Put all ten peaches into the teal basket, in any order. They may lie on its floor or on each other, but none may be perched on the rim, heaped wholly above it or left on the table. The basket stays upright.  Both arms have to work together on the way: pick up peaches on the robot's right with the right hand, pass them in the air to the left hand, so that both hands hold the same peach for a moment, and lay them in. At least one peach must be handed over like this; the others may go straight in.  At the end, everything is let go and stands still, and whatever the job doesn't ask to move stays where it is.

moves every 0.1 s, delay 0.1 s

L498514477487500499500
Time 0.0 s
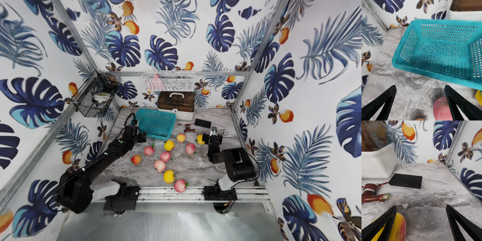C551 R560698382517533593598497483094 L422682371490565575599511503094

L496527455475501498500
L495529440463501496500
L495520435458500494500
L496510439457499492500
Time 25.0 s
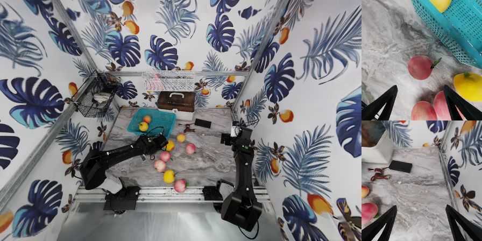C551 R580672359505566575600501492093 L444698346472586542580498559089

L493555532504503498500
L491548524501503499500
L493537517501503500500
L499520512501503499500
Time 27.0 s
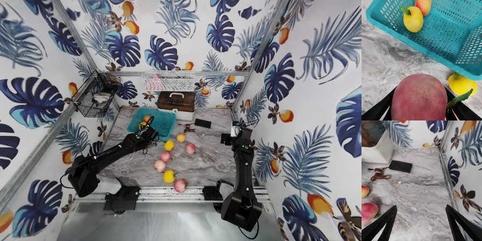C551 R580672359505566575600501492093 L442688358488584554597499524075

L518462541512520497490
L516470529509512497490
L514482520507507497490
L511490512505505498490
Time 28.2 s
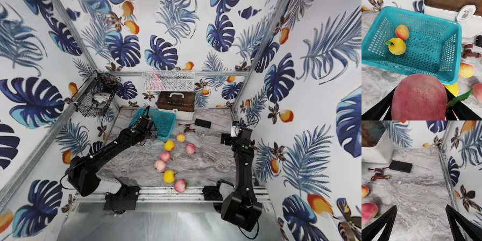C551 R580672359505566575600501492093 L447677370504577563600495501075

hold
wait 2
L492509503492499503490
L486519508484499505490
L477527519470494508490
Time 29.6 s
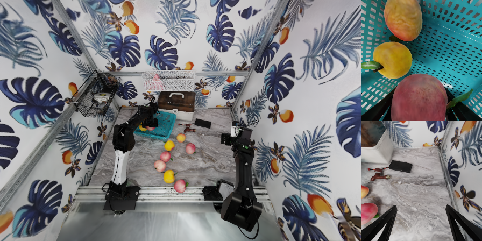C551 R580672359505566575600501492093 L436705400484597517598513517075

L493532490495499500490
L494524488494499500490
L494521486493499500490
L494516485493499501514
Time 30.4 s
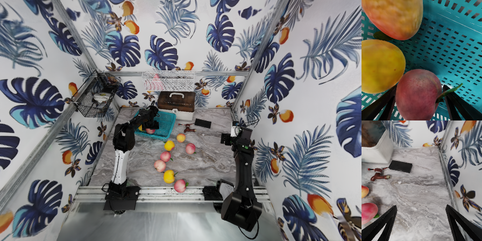C551 R580672359505566575600501492093 L435712399484597516597513518086

L494477468486498503500
L502454469489498502500
L509438468491497501500
L520440456494496498500
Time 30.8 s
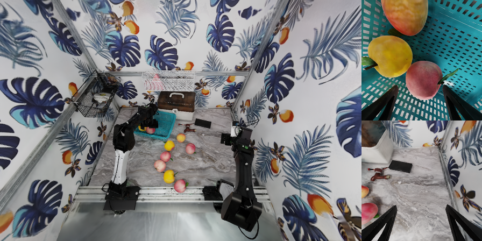C551 R580672359505566575600501492093 L435703397483598512597515518086

L530448443495496496500
L534468423493496495500
L535477414493495494500
L532485411492494494500
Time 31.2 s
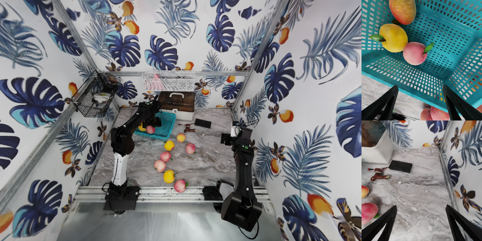C551 R580672359505566575600501492093 L446688385486598513598511517086

L532489413493494493500
L532496416493493493500
L532500416493493494500
L532505417493493494505
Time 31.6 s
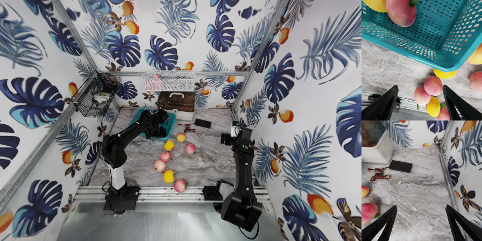C551 R580672359505566575600501492093 L459684359492599509598506516086

L531509418493492494505
L529514418493492494500
L527516419493491494500
L525516421493492496500
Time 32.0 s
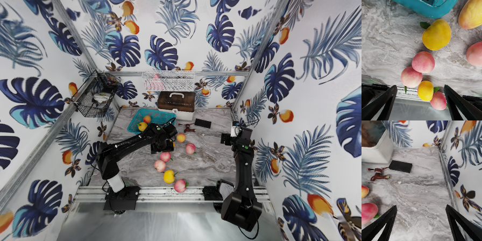C551 R580672359505566575600501492093 L473688331499600506599500515091

L522516424494493498500
L513513438495496500500
L504511450495498503500
L494506470496497503500
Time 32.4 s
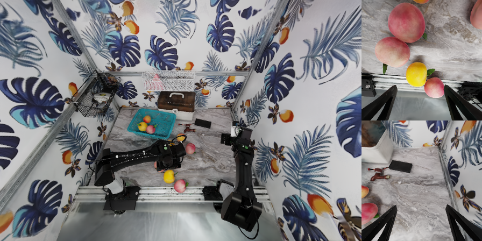C551 R580672359505566575600501492093 L483692312503600503599497512091

L488503485497496504500
L485503492497496504500
L484502493497496505500
L484502492497497505500
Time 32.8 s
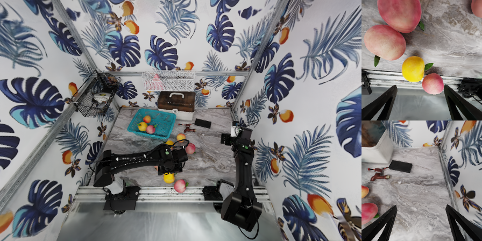C551 R580672359505566575600501492093 L485693308504600503599496513091

L483502492497497505500
L484502493497498504500
L488500495497499503500
L494499497
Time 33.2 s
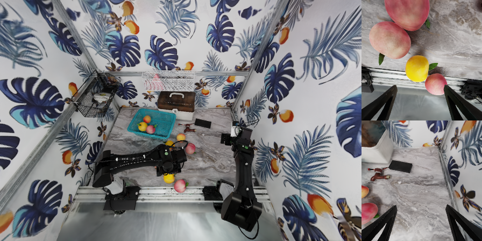C551 R580672359505566575600501492093 L481693307501600501599499515091

L497500499
hold
hold
hold
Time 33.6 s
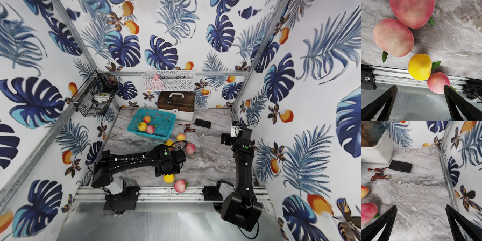C551 R580672359505566575600501492093 L480693306500600500599500515091

hold
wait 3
L509516501502501496500
L518531503503501492500
L516550502503502493500
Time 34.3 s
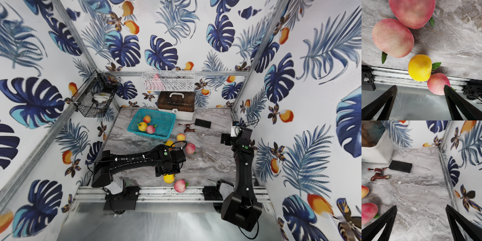C551 R580672359505566575600501492093 L480697306500600500599500515091

L515559501503502494500
L510553500501501497500
L506545500500501500500
L507528500501501500500
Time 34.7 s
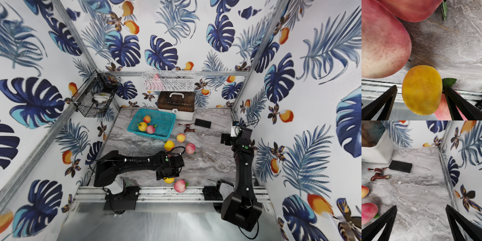C551 R580672359505566575600501492093 L479712306501600500599499515091

L506517499501501500500
L504511499500501500460
L502510499500501501460
L500509498500501502460
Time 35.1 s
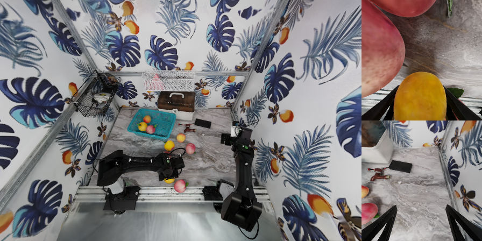C551 R580672359505566575600501492093 L480716306502600500599498515068

L499508498500501503460
L496506497499501504460
L493504496499501506460
L488489495498501508490
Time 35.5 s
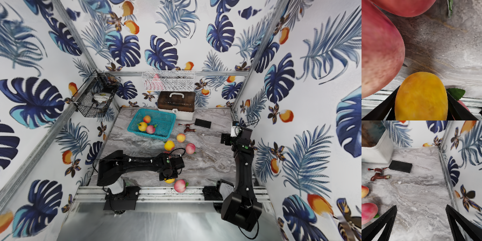C551 R580672359505566575600501492093 L480716306502600500599498515067

L483473494498501510490
L486450501501502508490
L491430510505504504490
L491426533516505500490
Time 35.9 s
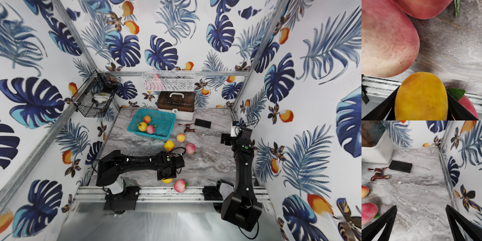C551 R580672359505566575600501492093 L477705306496600499599505515067

L487432552524507499490
L477453570529506501490
L474466580531506502490
L474473584532506502490
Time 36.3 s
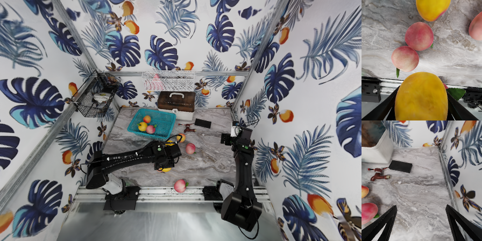C551 R580672359505566575600501492093 L472688323500598520599498513067

L475475585533506501490
L475475585533507501490
L476473586534506500490
L476474582531505501490
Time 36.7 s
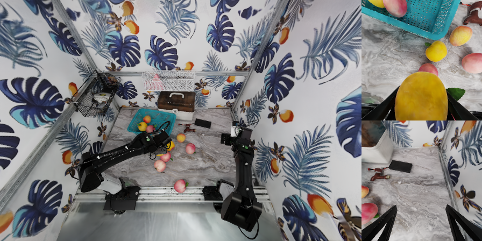C551 R580672359505566575600501492093 L463683343500591542599495511067

L476474578528505501490
L480479562520502501490
L483484548513500501490
L494487530509501500490
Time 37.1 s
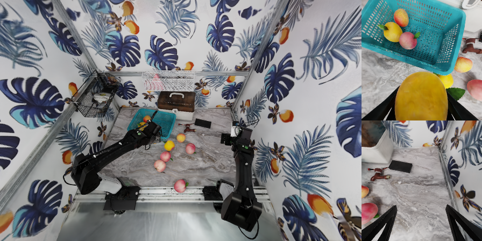C551 R580672359505566575600501492093 L452680363499582558599494511067

L502490519507502500490
L508491514506502499490
L509492512506502499490
L509492512505501499490
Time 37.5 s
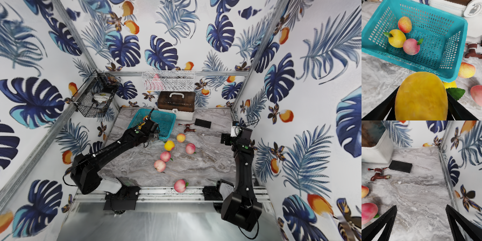C551 R580672359505566575600501492093 L449679366497580560599495511067

L509492511505501499490
L507493510505501499490
L505493509504500499490
L502494506503500500490
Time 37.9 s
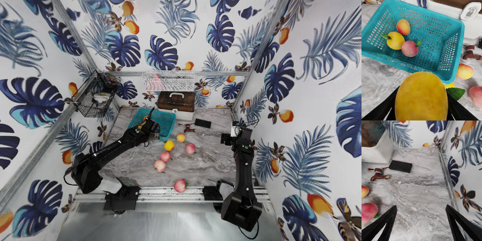C551 R580672359505566575600501492093 L450679368499579562599494509067

L501496504
L500498501
hold
hold
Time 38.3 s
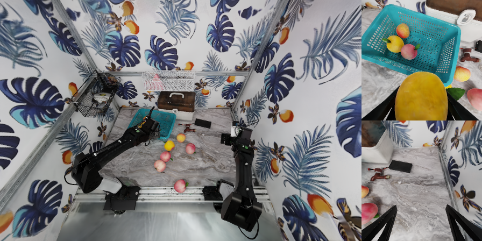C551 R580672359505566575600501492093 L451677370499577564599494509067

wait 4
L499502499
L499502499
L499501499
hold
hold
hold
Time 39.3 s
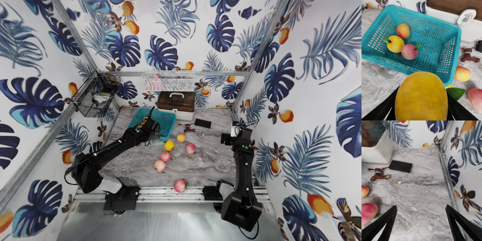C551 R580672359505566575600501492093 L451677369499577563599494509067

hold
L500505512498502498490
L500509524496505497490
L497515542490505495490
L493518554486505492490
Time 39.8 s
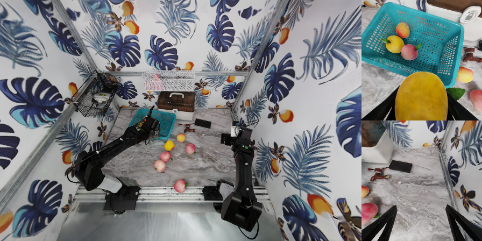C551 R580672359505566575600501492093 L449680375499580559599495509067

L491519561484504490490
L490522559483504490490
L493528558483504490490
L496533558484504490490
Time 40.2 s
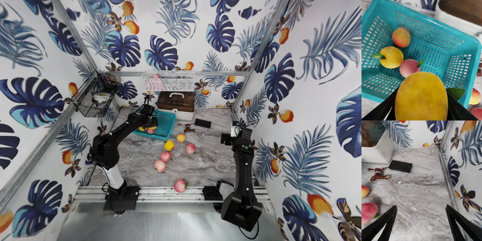C551 R580672359505566575600501492093 L444685396503587550599489513067

L501545553488503491490
L504554546491502492490
L507554530494502495490
L509549522497502496490
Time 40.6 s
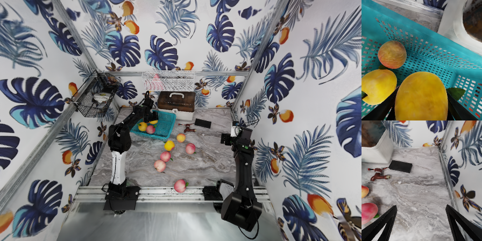C551 R580672359505566575600501492093 L442699416507591541598485515067

L508535514499502497490
L507523514501502496490
L506512511502502496490
L506508508502501497490
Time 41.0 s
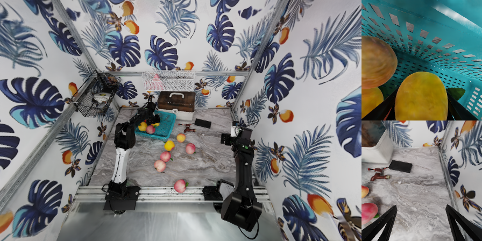C551 R580672359505566575600501492093 L443712419508593537598486515067

L504504505501501497514
L503504503500501497513
L502503499499501498512
L502501496498501498500
